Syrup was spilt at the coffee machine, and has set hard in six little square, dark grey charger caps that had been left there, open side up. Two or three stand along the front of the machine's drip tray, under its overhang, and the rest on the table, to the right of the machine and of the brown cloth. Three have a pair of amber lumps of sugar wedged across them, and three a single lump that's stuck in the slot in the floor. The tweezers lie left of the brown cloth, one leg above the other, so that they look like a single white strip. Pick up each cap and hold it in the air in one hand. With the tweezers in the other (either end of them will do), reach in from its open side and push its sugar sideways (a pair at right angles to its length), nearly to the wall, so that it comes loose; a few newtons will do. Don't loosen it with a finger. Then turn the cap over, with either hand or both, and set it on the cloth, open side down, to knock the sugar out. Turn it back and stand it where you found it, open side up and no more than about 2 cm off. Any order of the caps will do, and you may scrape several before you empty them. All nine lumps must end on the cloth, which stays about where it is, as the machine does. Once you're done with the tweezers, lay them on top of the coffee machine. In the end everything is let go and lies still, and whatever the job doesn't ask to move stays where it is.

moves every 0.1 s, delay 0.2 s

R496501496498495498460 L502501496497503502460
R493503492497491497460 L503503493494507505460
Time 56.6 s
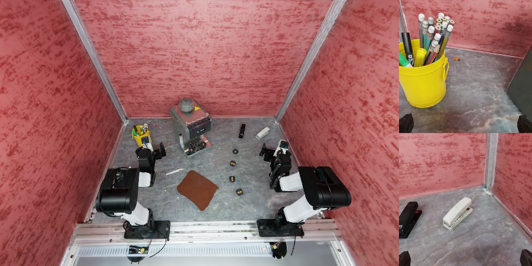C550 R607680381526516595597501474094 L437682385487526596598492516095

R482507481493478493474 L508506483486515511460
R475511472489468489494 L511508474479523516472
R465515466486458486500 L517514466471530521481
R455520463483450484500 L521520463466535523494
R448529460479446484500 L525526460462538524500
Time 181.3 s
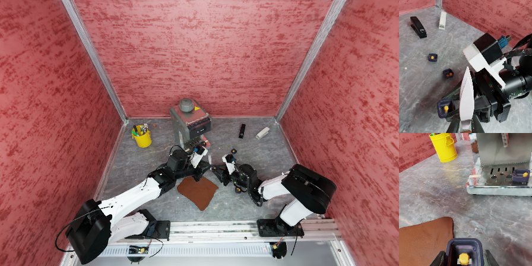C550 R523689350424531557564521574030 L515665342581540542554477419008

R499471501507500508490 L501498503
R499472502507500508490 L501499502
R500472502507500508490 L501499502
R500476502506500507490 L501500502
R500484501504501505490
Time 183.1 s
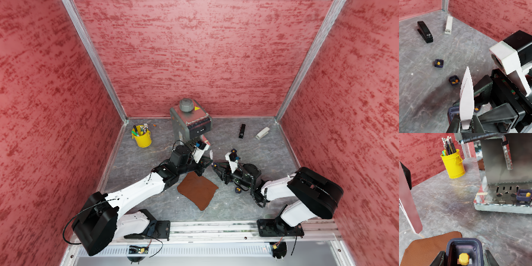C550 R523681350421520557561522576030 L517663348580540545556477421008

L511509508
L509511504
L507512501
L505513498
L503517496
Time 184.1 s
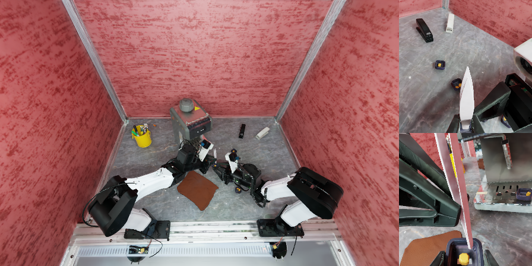C550 R523681350421521557561522576030 L522670354580539545556478420008

L499513494
L498513494
L498514494498501502492
L498515493497501502492
L498513494497501502492
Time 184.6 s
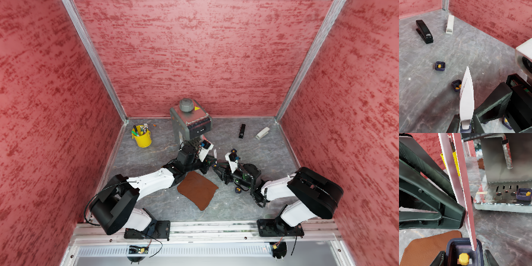C550 R523681350421521557561522576030 L522670354581538546556478420008

L499507497
L500502499
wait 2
R501499502500501501490 L500500499
R503499503500502500490
R505499506500503500490 L500499499
R508499508500504501490 L500498500
R509499510500505501490 L501497500
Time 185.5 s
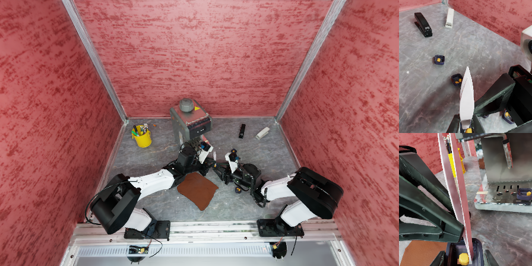C550 R523681350420521557561522576030 L522673353580540544556477420008

R511499512500506500490 L501497500
R512499512500507500490 L501497500
R512499513501507500490 L500497500
R510499511501507500490 L500498500
R510499511501507500490
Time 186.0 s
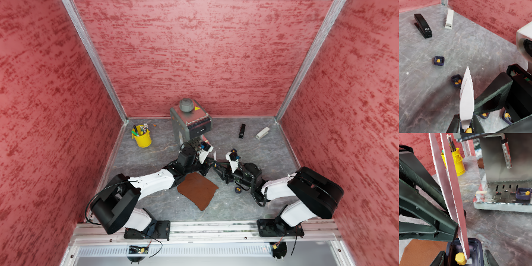C550 R524681351420521557560523576030 L522673353580540545556477420008

R510499511501507500490
R510499511501507500490
R510499511501507500490
R509499510501506500490
R507499508501506500490 L499501499
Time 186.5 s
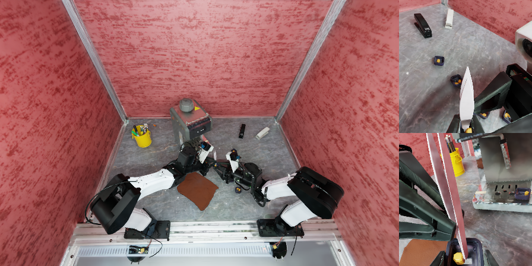C550 R524681351420521557561523576030 L522673353580540544556477420008

R505499506501505500490 L498503498
R505499506501504500490 L498503498
R505499506501504500490 L498503498
R505499506501504500490 L498503498
R504499506501504500490 L499503497
R504499505501504500490 L499504497
R504499505500503500490 L499504498
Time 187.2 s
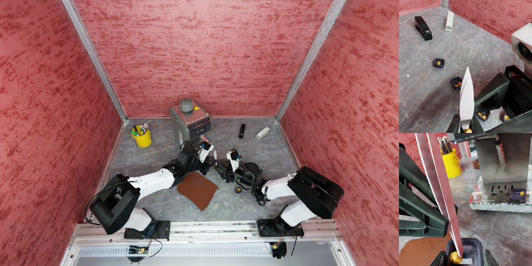C550 R525681352421521558562523575030 L523672353580539545556478420008

R504500504500503500490 L499505498
R503500504 L499505498
R503500504 L499504498
R503500504 L499504498
R503500503 L499504498
R503500503 L500504497
R503500503 L500504497
R503500503 L499504498
R503500503 L499504498
R503500503 L499504498
R503500503 L499504498
R503500503 L505504503
R503500503 L511504509
R502500503 L511498511499500499492
R497499497 L509493511
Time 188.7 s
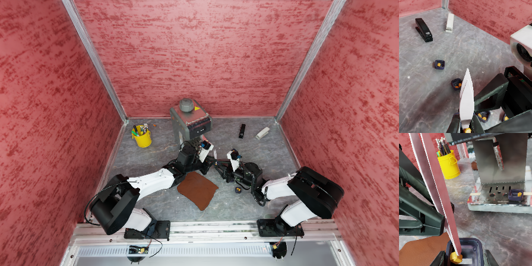C550 R526681353423521561564522573030 L523671354580539545556478420008

R493499493500495501490 L503484509498499497492
R492498492500494501490 L501477510499499495492
R492499492499494501490 L503477507500500494492
R493501492499494501490 L503479506502500495492
R493502493498495500490 L504480506504500495492
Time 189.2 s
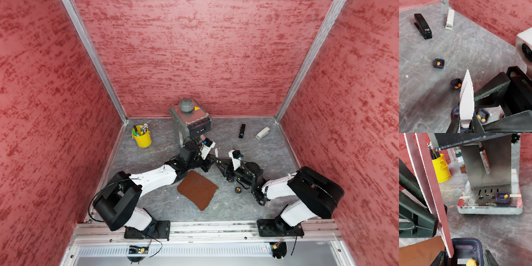C550 R528681356427520565568521570030 L524671356580542543556475421008

R494502493499496500490 L504480507505500495492
R495502495499496500490 L505480508505499494492
R496502495499497500490 L505479508506499494492
R496502495499497500490 L505479509506499494492
R497502496 L505480508506499495492
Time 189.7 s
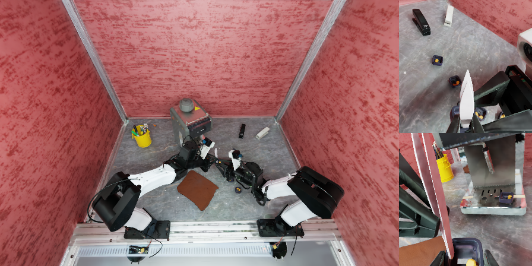C550 R527681355425519564566522572030 L524671355580543541556472422008

R497502496 L504482508506499495492
R498502497 L502488505504499497492
R499502498 L500494503503499498492
L500498502
hold
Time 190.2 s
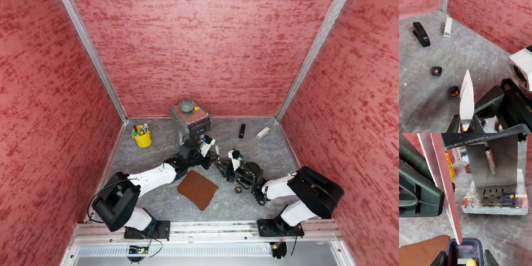C550 R527681354424520562565522572030 L525666357582538543555473421008

L499503501
L498504500
L498504500
L499504500
L499504499
L499504499
L499504499
L499504499
L494499494
L489494489
L470487480499501503492
